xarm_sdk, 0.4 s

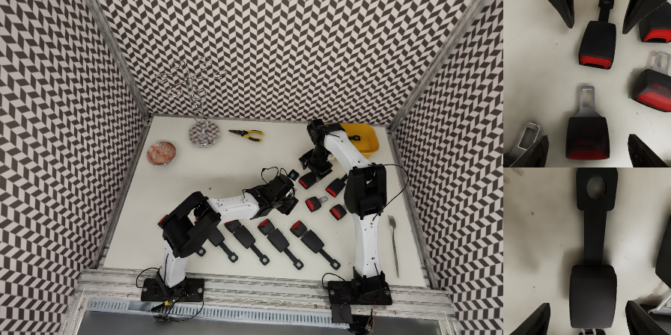R 429 -186 47, -6 6 -100, -78 -63 1, 72. L 327 -76 57, 51 -45 -73, -67 -75 0, 71. Camera -117 49 971, 53 0 -85, 1 -100 0
right.set_servo_cartesian([428.9, -186.4, 46.8, 179.5, 4.8, -51.2])
right.set_gripper_position(643)
left.set_servo_cartesian([327.0, -76.3, 57.3, -179.7, -42.9, -42.0])
left.set_gripper_position(638)

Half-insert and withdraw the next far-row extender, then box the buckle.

right.set_servo_cartesian([424.5, -188.2, 58.8, 180.0, 4.0, -51.7])
right.set_gripper_position(639)
left.set_servo_cartesian([327.0, -76.2, 57.3, -179.6, -42.8, -42.0])
left.set_gripper_position(642)
